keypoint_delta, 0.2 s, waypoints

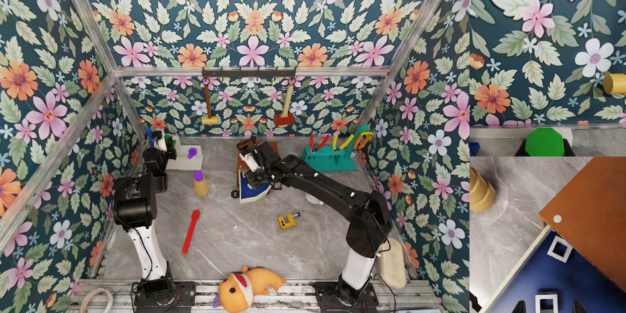R 60 716 488, -35 82 45, 79 0 62, 33. L -303 708 686, 5 2 100, 100 0 -5, 22. Camera 889, 0 77 64, 100 1 0

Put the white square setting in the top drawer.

R500500500504500503496500497 L501500506478500501522500499
